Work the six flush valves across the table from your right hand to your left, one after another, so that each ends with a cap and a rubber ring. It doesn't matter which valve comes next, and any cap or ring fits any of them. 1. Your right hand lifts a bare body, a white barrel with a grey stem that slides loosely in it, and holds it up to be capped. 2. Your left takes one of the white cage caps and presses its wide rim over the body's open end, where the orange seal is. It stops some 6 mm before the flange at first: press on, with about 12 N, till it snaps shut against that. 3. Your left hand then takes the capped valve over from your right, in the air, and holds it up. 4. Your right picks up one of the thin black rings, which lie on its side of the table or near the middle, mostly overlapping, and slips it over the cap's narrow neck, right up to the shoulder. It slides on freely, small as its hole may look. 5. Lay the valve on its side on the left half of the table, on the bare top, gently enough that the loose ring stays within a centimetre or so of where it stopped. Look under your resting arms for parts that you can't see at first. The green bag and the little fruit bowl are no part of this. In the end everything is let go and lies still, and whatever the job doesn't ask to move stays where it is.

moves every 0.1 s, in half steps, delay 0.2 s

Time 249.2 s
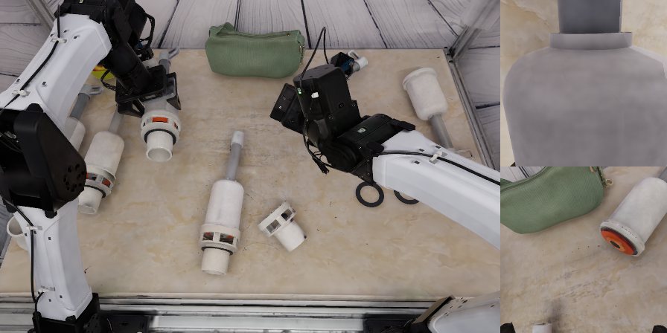C562 R525629358490562578588543477085 L447639362519598504598481510072

R577598572446558518500 L460596513506510521490
R578602566442558516500 L480586500501504512490
R567584552451550515500 L485558497498500507490
R555568539457542513500 L484544489495500506490
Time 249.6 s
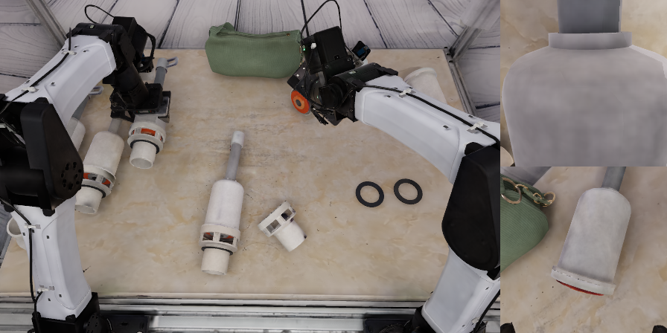C562 R537641378505576564572542444085 L439654365505600508600495498072

R527522515477524510500 L485528484493500508490
R504482509496510508500 L483524475489500508490
R494480489 L483518475489500508490
R490484487 L483512478490500507490
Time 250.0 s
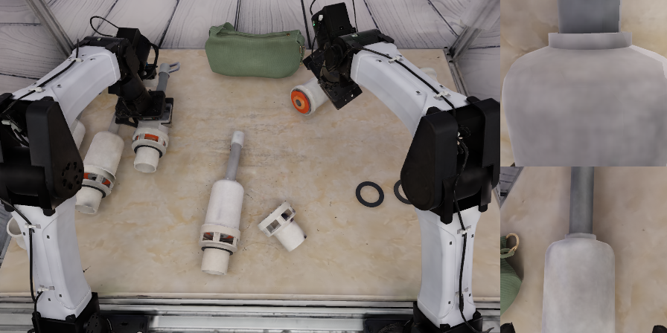C562 R547648390512584553556539427085 L439659366505599509600495498072

R490484487 L484512479490500507490
R490484487 L484512479490500507490
R490484487 L484512479490500507514
R490484487 L484512479490500507514
R492484489 L484510479490500507512
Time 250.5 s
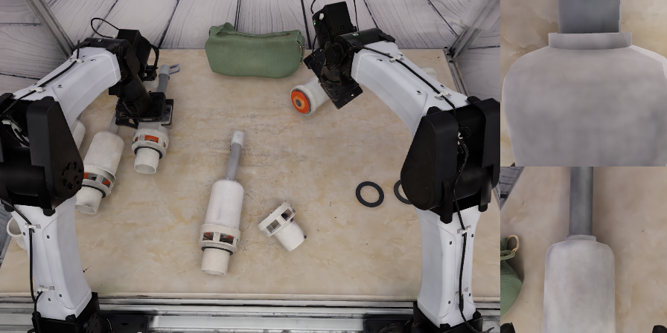C562 R547648390512584553556539427085 L439659365505599509600495498073

R496484491 L487510480490498507500
R499482496 L489508483491498504500
R502484499 L493508488494498502500
R503490500 L497506492
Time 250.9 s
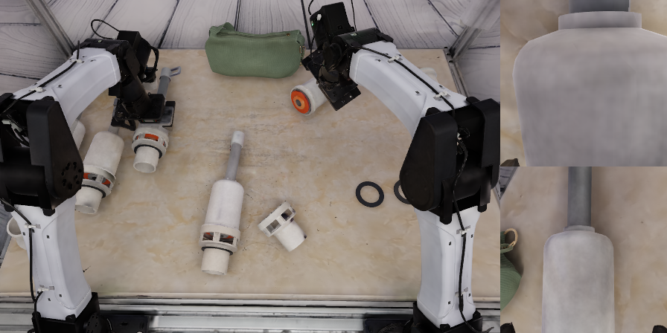C562 R545648389511585552555538426085 L437660364503600507600497498085

L499506496
R502504499
R502506499
R502506499
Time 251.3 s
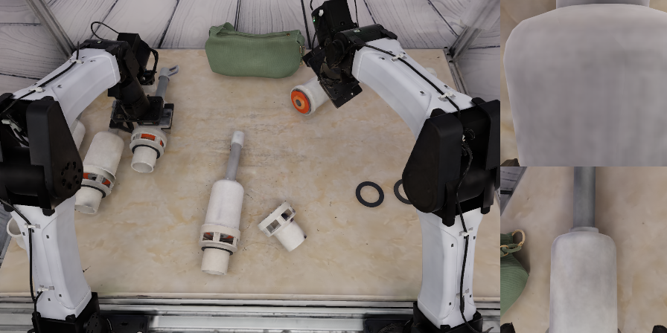C562 R545645389510584553555540427085 L437660363502600505600498498085

R502506499
R502506499
R502506499
R502506499
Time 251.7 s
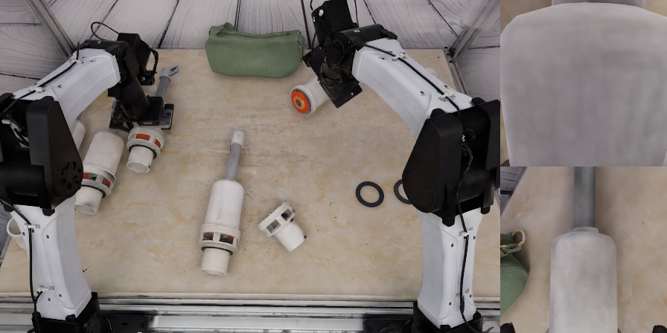C562 R545645389510584553555540427085 L437660363502600505600498498085

R502506499
R502506499
R502506499
R502506499
R501504502
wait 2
L501482494497502500500
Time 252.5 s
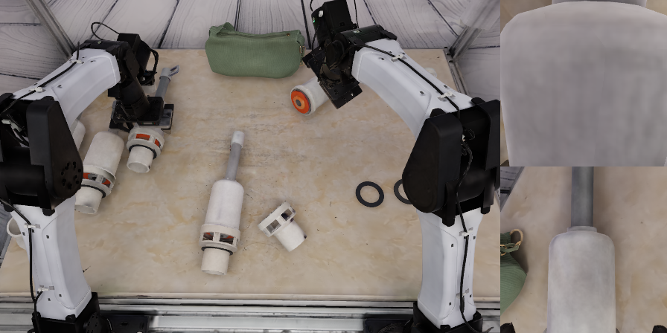C562 R545646388510584553555539426085 L436661363502600505600498498085

L499464486494500502500
L497434480491500502500
L499410478491502502500
L496398478
L492396473496500501500
L470406457503498500491
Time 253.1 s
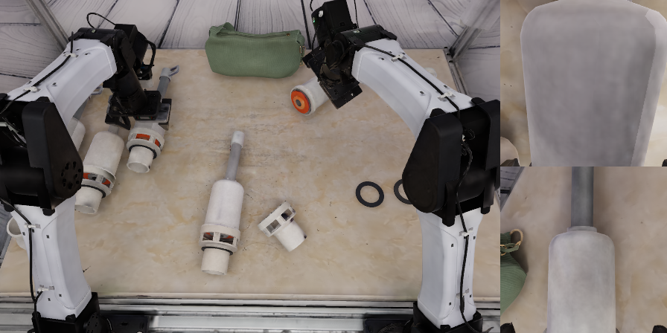C562 R545646388510584553555539426085 L436653362502600502600498498085

L448408449512496499491
L418418419514492499494
L404424407517490499500
L400442395513492500500
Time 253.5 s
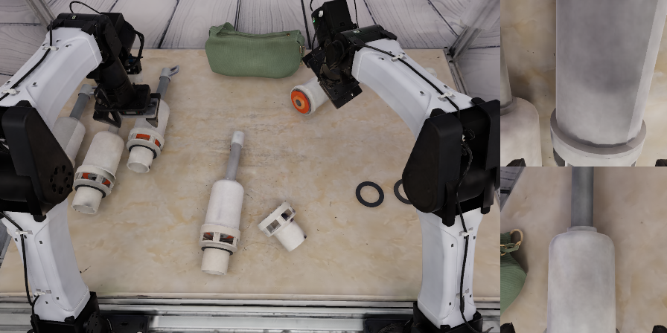C562 R545646388510584553555539426085 L432645356501600500600499501076

L403458393508494501500
L404470390506496501500
L403472386503496500500
L404470384503498500500
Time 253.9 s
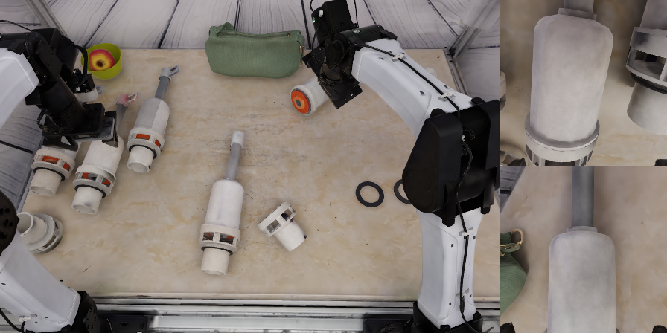C562 R545646389510584553555539426085 L415639337502600501599498511076

R500504500 L407470385501500502500
R502504499 L412472381500502500500
R500504500 L414474377498502501500
R500504500 L427478395498498501500
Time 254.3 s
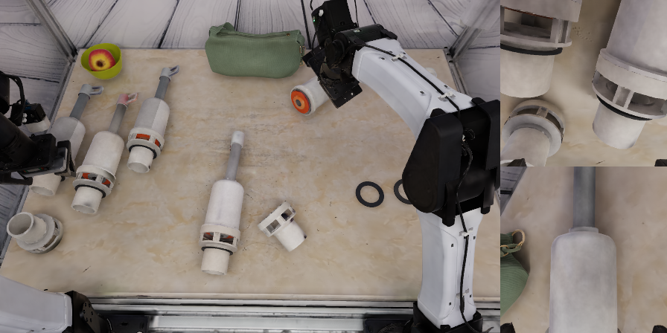C562 R545645389510584553555540427085 L398638318502600499598498519076

R499504498 L443482412498496501500
R502504499 L471484449
R502504499 L491486472501506502500
R502504499 L503484488501508502500
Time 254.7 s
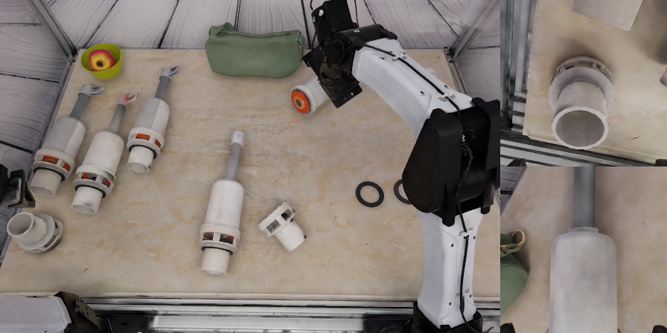C562 R545645389510584553555540427085 L384637302503600498596498528076

R499504498 L506482491501506502500
R499504498 L507482492502506503500
R502504499 L505482494502506503500
R502504499 L505484494
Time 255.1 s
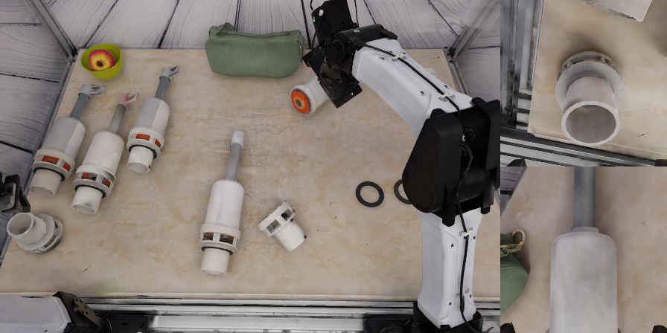C562 R545645389510584553555540427085 L383637301503600497596498526076

R502504499 L504488495
R500504497 L502494499
R500504497
R500504497
